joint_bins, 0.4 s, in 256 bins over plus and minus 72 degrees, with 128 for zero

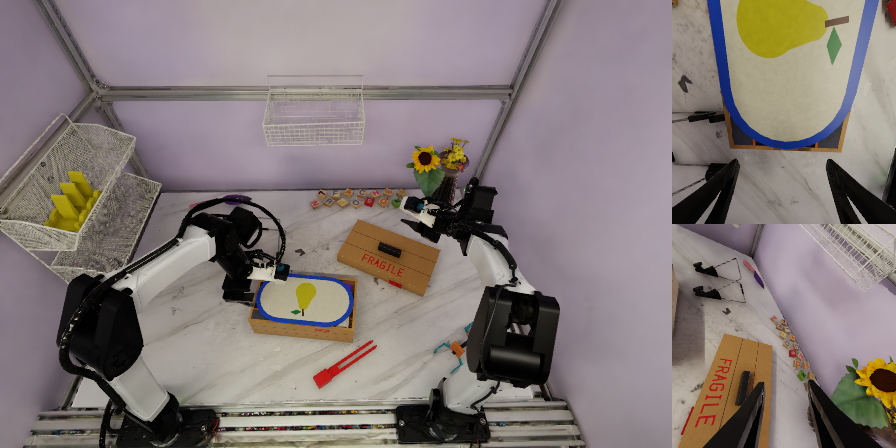R joints -13 91 68 -15 -50 -69, 437 -263 233, 65 64 -42, 74 -39 55, 43. L joints -26 100 80 -66 9 71, 291 135 123, 1 -17 -99, -99 11 -3, 85. Camera -125 -61 881, 63 -2 -77, -2 -100 0

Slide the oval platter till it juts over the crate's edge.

128 128 128 128 128 128 121 128 128 128 128 128 128 237
